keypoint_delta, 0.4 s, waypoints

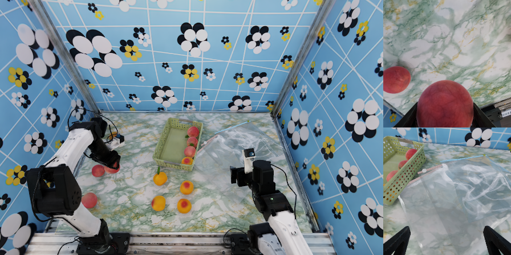R 214 728 377, -12 58 81, 99 0 15, 91. L -365 765 410, 7 100 -4, 90 -9 -42, 63. Camera 904, 0 77 63, 100 0 0

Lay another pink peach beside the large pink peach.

R500500500496500500504500501 L396526453473511574467487513
